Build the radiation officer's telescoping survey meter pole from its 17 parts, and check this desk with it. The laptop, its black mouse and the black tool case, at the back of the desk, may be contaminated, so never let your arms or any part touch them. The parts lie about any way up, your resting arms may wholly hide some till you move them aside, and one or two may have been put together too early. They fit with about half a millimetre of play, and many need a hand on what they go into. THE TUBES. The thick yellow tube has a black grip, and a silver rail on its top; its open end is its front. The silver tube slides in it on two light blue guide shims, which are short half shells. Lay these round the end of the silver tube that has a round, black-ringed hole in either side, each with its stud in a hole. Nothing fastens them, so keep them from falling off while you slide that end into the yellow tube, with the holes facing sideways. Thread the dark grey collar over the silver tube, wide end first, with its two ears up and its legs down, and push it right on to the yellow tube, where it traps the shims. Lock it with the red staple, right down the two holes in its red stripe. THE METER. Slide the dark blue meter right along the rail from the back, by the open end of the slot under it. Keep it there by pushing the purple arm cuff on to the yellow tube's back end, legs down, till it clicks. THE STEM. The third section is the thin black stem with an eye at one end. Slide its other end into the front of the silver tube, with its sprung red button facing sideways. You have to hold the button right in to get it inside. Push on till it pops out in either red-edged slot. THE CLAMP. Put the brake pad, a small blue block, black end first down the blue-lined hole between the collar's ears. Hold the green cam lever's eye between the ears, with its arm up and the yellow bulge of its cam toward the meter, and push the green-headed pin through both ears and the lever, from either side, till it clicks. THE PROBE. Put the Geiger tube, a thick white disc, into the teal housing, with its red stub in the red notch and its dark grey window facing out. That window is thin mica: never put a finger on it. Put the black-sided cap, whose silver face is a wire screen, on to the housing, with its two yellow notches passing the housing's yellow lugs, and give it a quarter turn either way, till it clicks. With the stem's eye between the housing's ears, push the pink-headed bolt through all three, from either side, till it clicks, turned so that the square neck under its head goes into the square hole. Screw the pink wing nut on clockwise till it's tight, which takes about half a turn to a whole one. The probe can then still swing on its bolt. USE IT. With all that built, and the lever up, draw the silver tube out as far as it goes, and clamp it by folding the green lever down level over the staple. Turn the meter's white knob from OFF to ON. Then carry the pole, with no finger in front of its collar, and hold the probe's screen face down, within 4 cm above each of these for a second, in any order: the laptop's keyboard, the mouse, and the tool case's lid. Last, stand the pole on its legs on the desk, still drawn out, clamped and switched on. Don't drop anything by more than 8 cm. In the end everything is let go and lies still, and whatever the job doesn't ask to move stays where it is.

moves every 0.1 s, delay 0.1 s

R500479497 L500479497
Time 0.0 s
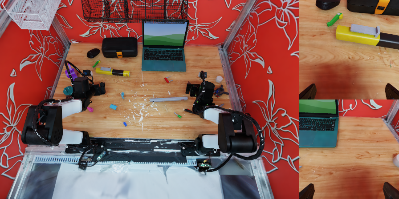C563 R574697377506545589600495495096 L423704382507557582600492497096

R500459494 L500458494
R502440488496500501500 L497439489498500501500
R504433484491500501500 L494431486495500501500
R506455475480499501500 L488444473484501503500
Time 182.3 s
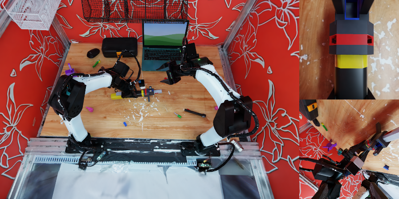C563 R512667367424561521532564430058 L485710364556583501502500400033

L502506505
L502502505
L502500505
L502501504
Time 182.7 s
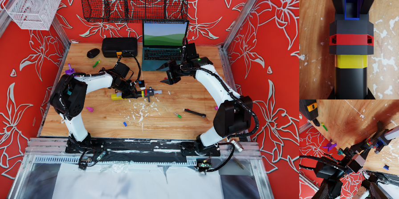C563 R512667367424561521532564430058 L485712364556583501502500400033

L502501504
L501501503
L501501502
hold
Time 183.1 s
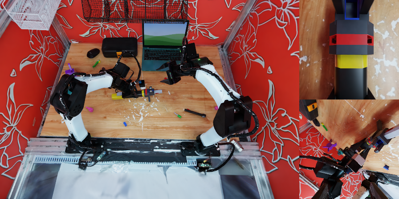C563 R512667367424561521532564430058 L486712365557582502502501400033

hold
hold
L500500501500500500514
L500500501500500500513
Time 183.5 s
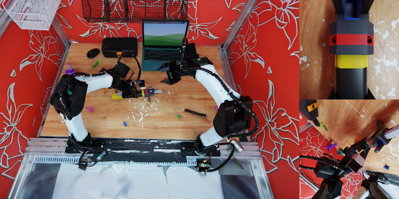C563 R512667367424561521532564430058 L486712365557582502502501400034

L499500501500500500510
L497502499
L497503499
L497503498
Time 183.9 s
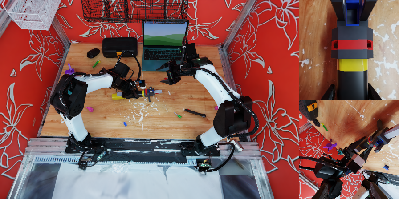C563 R512667367424561521532564430058 L487711365559581502501502400044

R504511507498502493500 L492491498
R508521515495504486500 L488479498
R511530520492505480500 L485466498
R514536519491505477500 L483454501
R517538515490505475500 L487461501
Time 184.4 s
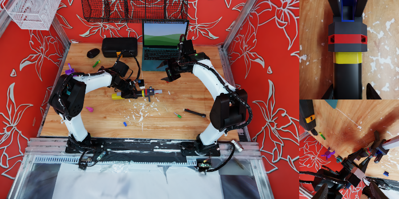C563 R514672374431570521535557426058 L485708364557582500501500400044

R519538513489505475500 L492474499
R520537513489504474500 L495489495
R521537512489504474500 L496494496
R521538511489504473500 L497493498
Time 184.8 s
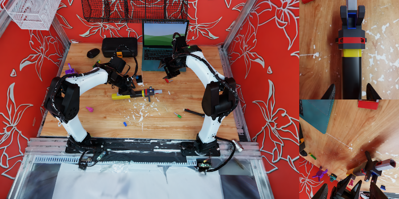C563 R518682382449584518541542419058 L483702365557582502501502400044

R522537509488505473500 L498492499
R518527502490503479500 L498492500
R518524500490504481500 L499492501
R518522498490504482500 L500493502
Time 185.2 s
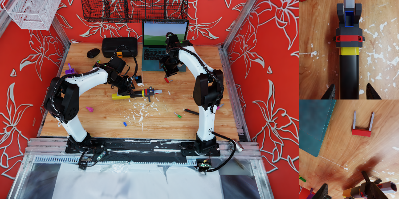C563 R521691389468594513545527415058 L482701364557582501501501400044

R517521500491504482500 L500495502
R514519496492503486500 L501498502
R513517492491502487500
R512513492492502488500
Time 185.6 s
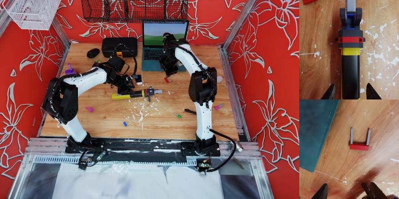C563 R524697393479597510545518412058 L482700365557582502501502400045

R511512495493502488500
R511513493492502489500
R511513492492502489500
R510513492492502489500
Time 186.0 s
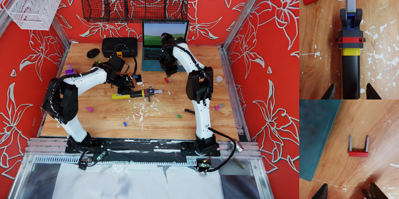C563 R526699395486599508544513411058 L482699365557582502501502400045

R510512491492502489500
R510511490493501490500
R509509488493501492500
R508506487494500494500
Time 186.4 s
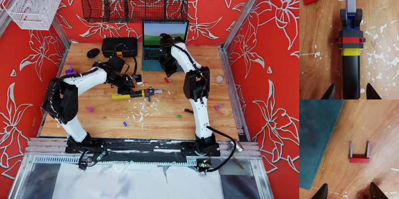C563 R527701396492599506543509410058 L482699365558582502501502400045

R507505488494500495500
R506505488495500495500
R506505489495500495500
R506505489495500495500
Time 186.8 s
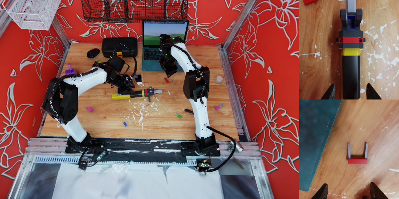C563 R527702396493600505543508410058 L482699365558582502501502400045

R505505490495500496500
R504504492496500497500
R502502495498500498500
R501500498
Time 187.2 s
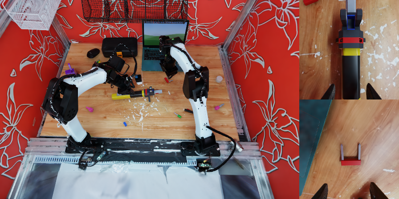C563 R528703393496600501543502410058 L482699365558582502501502400045

hold
hold
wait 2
R500511500
R500520499499499500500
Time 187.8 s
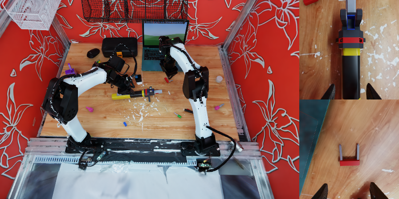C563 R528703393497600500543501410058 L482699365558582502501502400045

R500525500
R498516504502498501500
R497514506503498501500
R497513506503498501500
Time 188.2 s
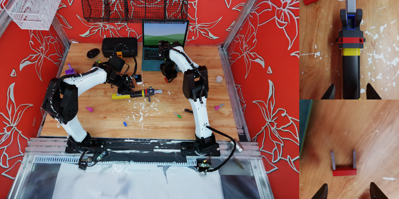C563 R529710391498600497543498410058 L482699365558582502501502400045

R497513505503498501500
R498511504502498501500
R498510504502498501500
R498509505502498501500
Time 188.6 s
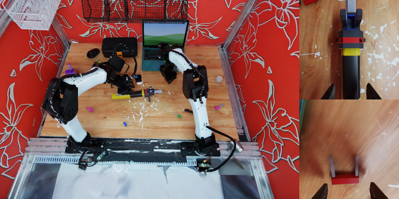C563 R529713391498600498543499410058 L482699365558582502501502400045

R499511504
R499511503
R499510502
R499508502
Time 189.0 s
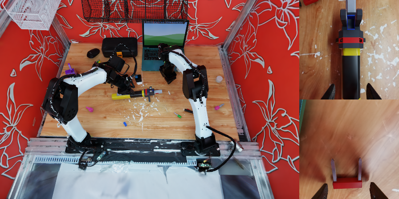C563 R529715392498600499543500410058 L482699365558582502501502400045

R499506502
R499505502
R500505501
R500505500
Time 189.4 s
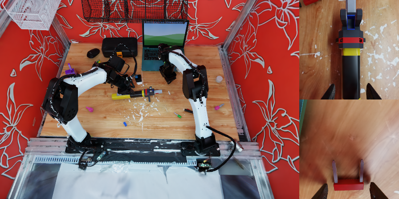C563 R528716393497600500544501410058 L482699365558582502501502400045

R500504500
R500502500
hold
hold
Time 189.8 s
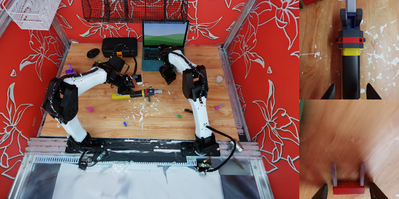C563 R529717392497600499545501411058 L482700365557582502501502400045

R500500500500500500478
R500500500500500500478
R500500500500500500488
hold
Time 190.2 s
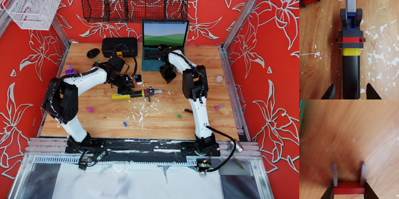C563 R529717393497600500545501411039 L482700365557582502501502400045

hold
hold
R500500500500500500506
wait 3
R499485499500500501500 L503496500497494496479
R498470498501500502500 L506491501495488491479
R498470498 L505492501495488492489
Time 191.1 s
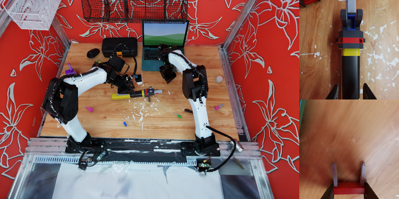C563 R529717392498600499545500411039 L483699365558581502503500400030

R490463494506501508500 L506489501495485490500
R483457488510501515500 L507484502494482487500
R476451484515501521500 L509480503494479485500
R468445490520502526500 L511477504494478483500
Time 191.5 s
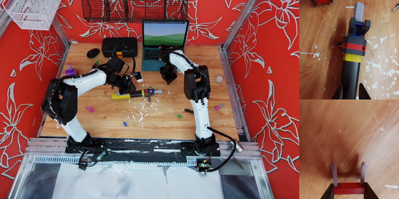C563 R528713387493600498545502411039 L485698364564577504517491402025

R464447496523503528500 L512476506494477483500
R462452498522503529500 L513476506494477482500
R463456497521503529500 L513476507494477482500
R463455497521503529500 L513475506495477482500
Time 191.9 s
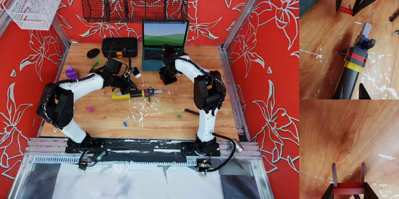C563 R521703380473595513541524412039 L487694366572568513537479409024

R463451498522503529500 L514474506495477482500
R462447498523503530500 L514473507495476482500
R462445498523503531500 L512473510496475482500
R463445497523502531500 L510474512496474483500
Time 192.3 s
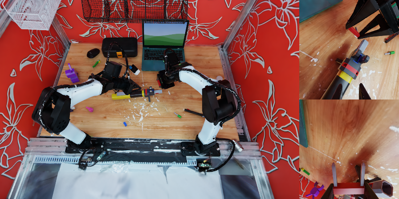C563 R513697374455585528532544416039 L492690365578559522550464421025

R471451503519502524500 L505478512499480488500
R479458509514501518500 L505477513499479488500
R485464513511501513500 L505476512499478487500
R490470510509500510500 L506476510498475485500
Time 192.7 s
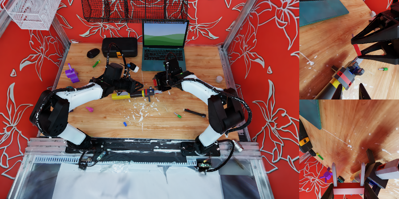C563 R507691373443573538522558422039 L495686367579553532559453434025

R492473508507500508500 L506475510497474484500
R494475506507500507500 L507477515499477486500
R495478505506500506500 L506481517501481488500
R497482504505500504500 L505485518503485491500
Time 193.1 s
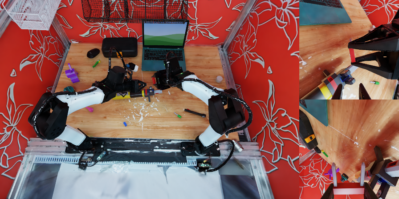C563 R505687374440569541519562424039 L499683367577548542563442449025

R498491502502500502500 L504490516503488493500
R500498501 L504494515503490495500
L505493514503491496500
L506490514504491495500
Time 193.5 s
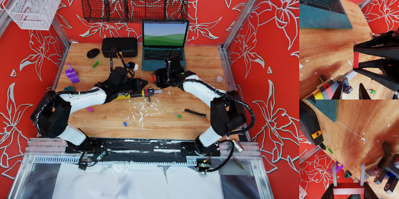C563 R504684375438565543517565426039 L500683370576545547564438456024

L506488514505492495500
L504485513506493496500
L502484512506494496500
L501484511507495497500
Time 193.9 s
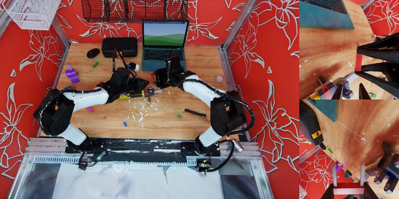C563 R504684375438565543517565426039 L502684371575546548565436459024

L501485510506495497500
L501486509506495497500
L501486509506495497500
L501488508505496497500
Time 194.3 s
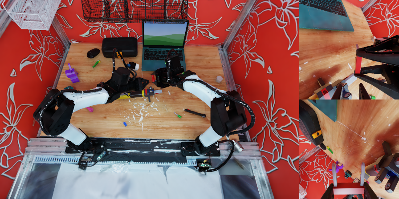C563 R504684375438565543517565426039 L502683372574544550565436459024

L500491506504497498500
L500494503503499499500
L500497501
hold
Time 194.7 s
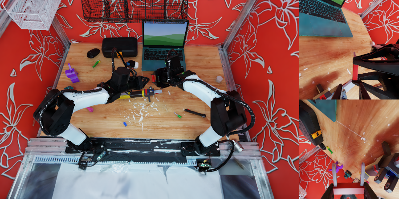C563 R504684375438566543517565426039 L502681374574540554565437459024

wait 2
L503497498500500501500
L505494497499500502500
L505495497
L501499498
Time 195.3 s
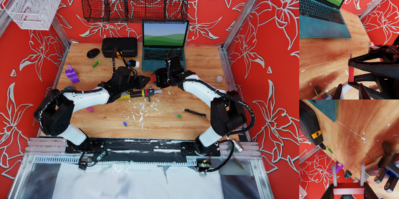C563 R504684375438566543517565426039 L504679374574539554565437457024

L497505498498499502500
L496506498498499503500
L496506497498500502500
L496506497498500502500
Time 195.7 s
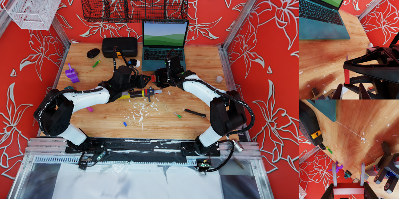C563 R504684375438566543517565426039 L504678374574540555565437457024

L497505497
L498503498
L498502498
L498501499
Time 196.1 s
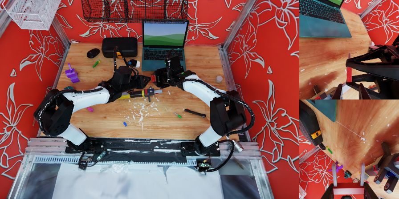C563 R504684375438566543517565426039 L504679374573541554566437458024

hold
hold
hold
L500502498
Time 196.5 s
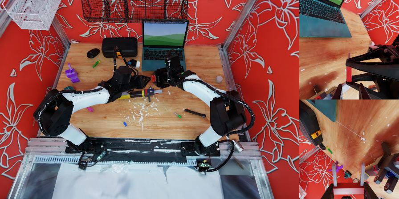C563 R504684375438566543517565426039 L504679373573541554566437458024

L500502499
hold
hold
hold
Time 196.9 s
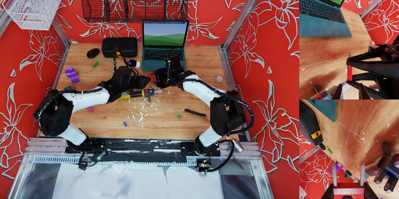C563 R504684375438566543517565426039 L504679373573542554566438458024

L503502503
L506505505499499500500
L510507508
L513509511
L515507513
L513500512
L512496512502499497500
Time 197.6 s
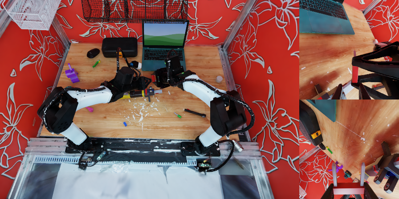C563 R504684375438566543517565426039 L505683374572545553568438460024

L512496512502499497500
L513498512
L513500512
L513499511
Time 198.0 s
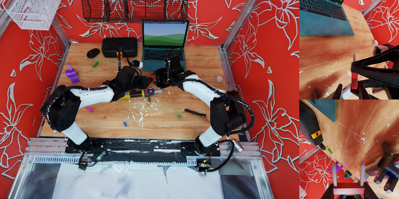C563 R504684375438566543517565426039 L507684376573544553567438459024

L511498510
L509497508
L507496507
L507496507
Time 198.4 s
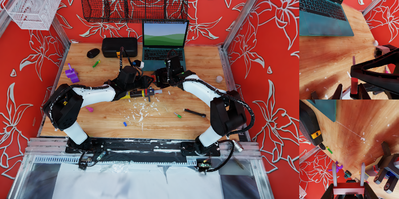C563 R504684375438566543517565426039 L508684376573544553567438459024

L507496507
L507496507
L506497506
L503499504
L501500502
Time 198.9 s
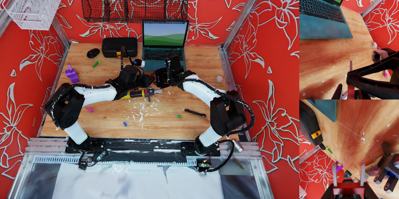C563 R504684375438566543517565426039 L510683378573542554566438459024

hold
hold
hold
L500501500500500500482
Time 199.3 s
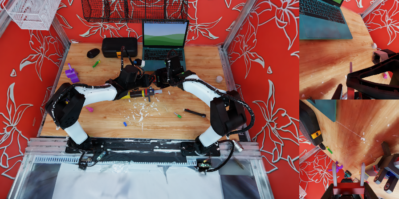C563 R504684375438566543517565426039 L510683378573542554566437459024

L500501500500500500482
L500501499500500501492
hold
hold
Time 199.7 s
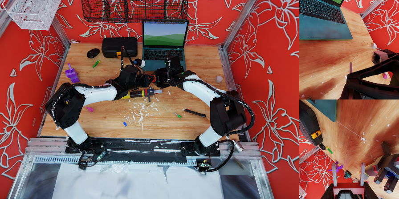C563 R504684375438566543517565426039 L510683378573542554566437459008

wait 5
R500500500500500500524
R500500500500500500524
R500500500500500500514
hold
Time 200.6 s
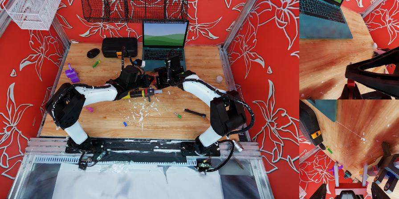C563 R504684375438566543517565426062 L510684378573542554567438459008

L499499501
L499499501
R507491495 L499499502
R515483490 L499498501
R521475484
R526468480
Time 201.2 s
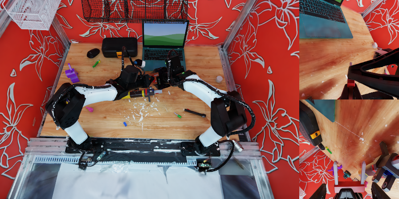C563 R506683374439566543518564425062 L510684378573543554567438459008

R532467483 L498495498496500503500
R536472487 L496491496492499506500
R538476490497498499500 L494487494490499509500
R534486481499496498500 L490485490486498512500
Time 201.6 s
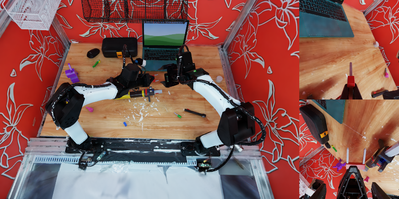C563 R516672372439565546515566427062 L511683378571547552569439462008

R529495469502493497500 L486486487483497515500
R512511460504491497500 L484492486482496516500
R499527457504490496500 L481500484482496516500
R490536462504491496500 L480509482481496516500
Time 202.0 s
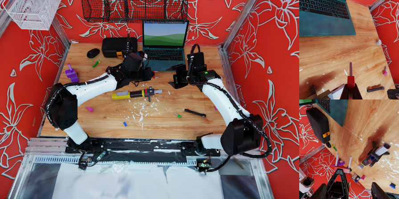C563 R524670366439564547519569430062 L510674378565559548576443469008

R485535467506492496500 L481515482481496516500
R485530472509494497500 L483516484481496516500
R486526476511495498500 L485519485481496516500
R487525477512495498500 L484521484480495516500
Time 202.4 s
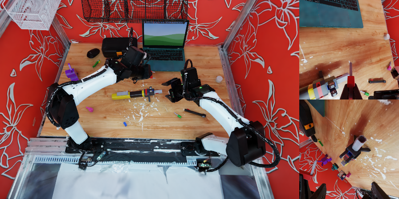C563 R519683353437566541530569434062 L506672375556572541583449476008

R487526478512496498500 L484521484481495516500
R487526478511497498500 L484520483481495516500
R482522480511497498500 L483520483481495517500
R477518482511498499500 L483521482480495517500
